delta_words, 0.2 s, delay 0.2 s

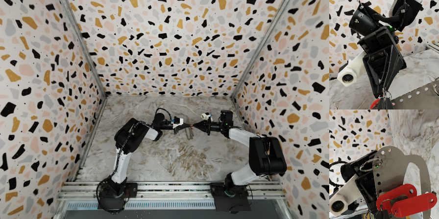R 206 698 464, -97 17 17, 13 97 -20, 2. L 163 692 457, 100 -7 -6, -4 31 -95, 2. Camera 874, 2 76 64, 100 -3 0

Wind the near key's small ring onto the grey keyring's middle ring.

R up 4 near 2 tipaway 0 close 2 L left 2 up 6 near 3 tipaway 1 close 2
